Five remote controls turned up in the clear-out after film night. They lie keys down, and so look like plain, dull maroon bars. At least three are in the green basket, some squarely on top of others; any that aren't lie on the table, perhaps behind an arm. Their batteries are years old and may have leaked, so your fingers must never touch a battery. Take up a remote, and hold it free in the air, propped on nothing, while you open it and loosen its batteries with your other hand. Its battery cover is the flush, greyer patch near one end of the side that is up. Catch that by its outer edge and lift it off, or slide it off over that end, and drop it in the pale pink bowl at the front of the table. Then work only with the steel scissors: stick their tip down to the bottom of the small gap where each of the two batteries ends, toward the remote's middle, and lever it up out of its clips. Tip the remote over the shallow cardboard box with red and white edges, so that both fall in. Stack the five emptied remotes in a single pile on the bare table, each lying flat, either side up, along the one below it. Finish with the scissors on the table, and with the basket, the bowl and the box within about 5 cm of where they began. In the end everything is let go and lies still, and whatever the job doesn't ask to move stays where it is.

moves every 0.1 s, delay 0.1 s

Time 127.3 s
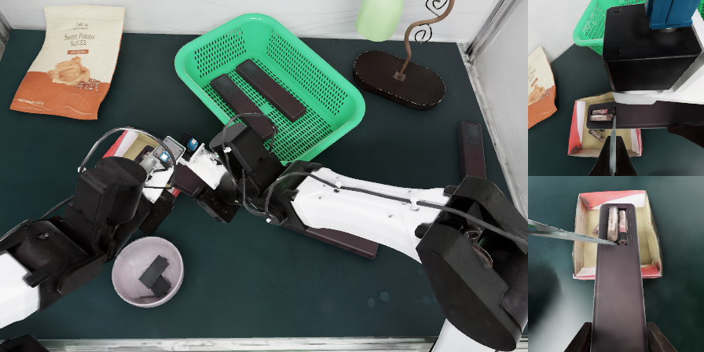C561 R482665330442574532549500587047 L464647330517557580579541455004

L493495508482496486497
R502503498 L494498507482498483497
R504504497 L494500505482499480497
R504504497 L494502504483501479497
R503504497 L495502505484502478497
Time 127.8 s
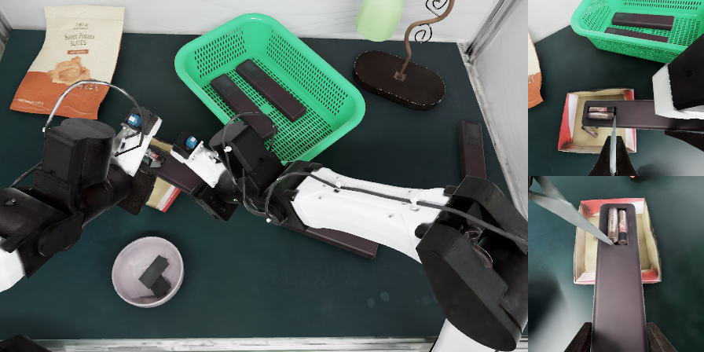C561 R481664331440572533548500588047 L460643333526567570588515454004

R503504497 L498502505488502484497
R503503498 L501501504491502489497
R503502499 L504500505495502494497
R502501500 L504498507496502495497
L504497510498502496497
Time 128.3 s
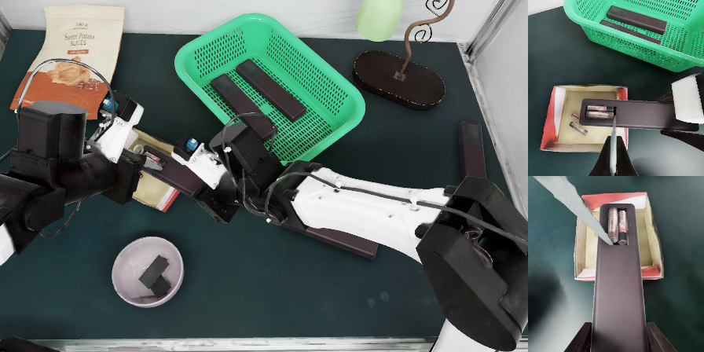C561 R482664330441574532548501588047 L459644334535570562589497454004

L505495513499502496497
L504495512500501497497
R498499500 L504494513500501497497
R498499499 L504494515
R497499498 L503494515
